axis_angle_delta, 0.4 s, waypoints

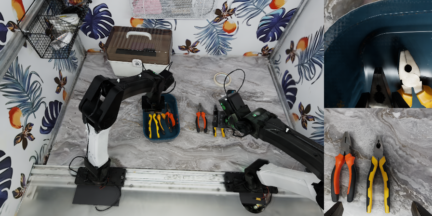R 236 -204 116, 56 2 -83, 1 -100 -1, 78. L 305 113 46, 9 12 -99, 11 -99 -11, 24. Camera -183 35 834, 54 3 -84, 4 -100 -1

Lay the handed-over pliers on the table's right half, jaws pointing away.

right position: -0.2 3.5 2.2; rotation: 0.98 0.13 0.14 24.4; gripper: 8.4
left position: 0.7 -3.3 11.8; rotation: -0.88 -0.48 -0.06 29.6; gripper: 0.0
